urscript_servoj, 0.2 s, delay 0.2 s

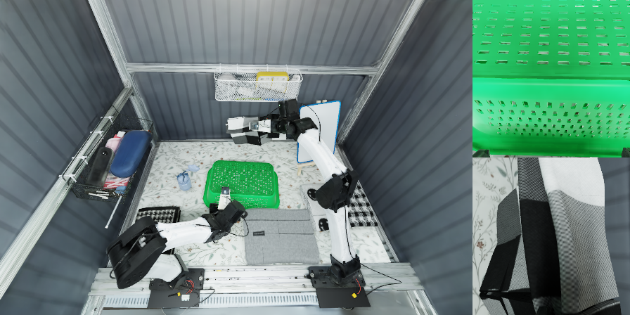R joints 21 131 142 -45 -14 -76, 560 -40 283, 65 52 -55, 65 0 76, 9. L joints -52 78 31 -3 -38 -35, 267 124 71, 78 -2 -62, -4 -100 -1, 81. Camera -131 90 864, 65 -1 -76, -1 -100 1
servoj([0.3718, 2.2885, 2.4704, -0.7810, -0.2386, -1.3312]) # right
rq_move(229) # right
servoj([-0.9153, 1.3551, 0.5354, -0.0605, -0.6627, -0.6074]) # left
rq_move(25) # left

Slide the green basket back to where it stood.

servoj([0.3812, 2.2742, 2.4776, -0.7447, -0.2129, -1.3346]) # right
rq_move(255) # right
rq_move(27) # left
